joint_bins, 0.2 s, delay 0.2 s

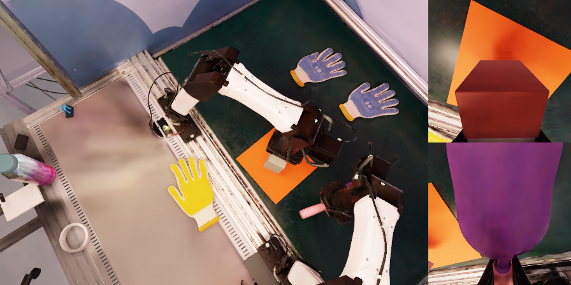R joints 26 82 59 -70 -1 38, 200 -210 99, -5 1 -100, -22 -97 1, 20. L joints -58 112 92 -70 -1 -89, 188 -11 91, 2 2 -100, 48 -88 0, 50. Camera -103 -73 898, 16 24 -96, 83 -56 0

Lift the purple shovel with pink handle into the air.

128 128 128 128 128 128 0 126 131 132 128 127 127 93
